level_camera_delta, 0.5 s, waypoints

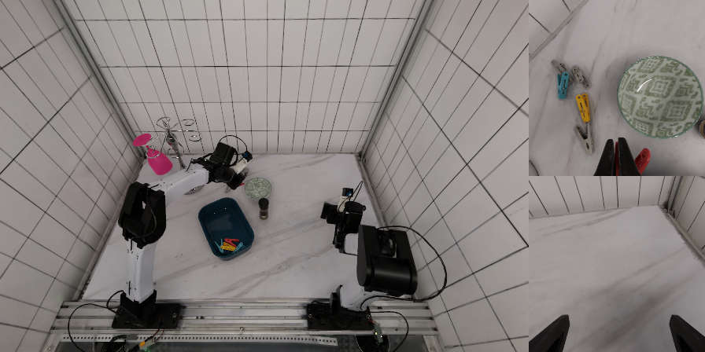R 286 788 520, 7 44 89, 99 7 -11, 93. L -107 748 629, 36 80 49, 68 13 -72, 3. Camera 870, -1 76 65, 100 1 0

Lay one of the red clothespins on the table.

R500500500 L497513660531460462497
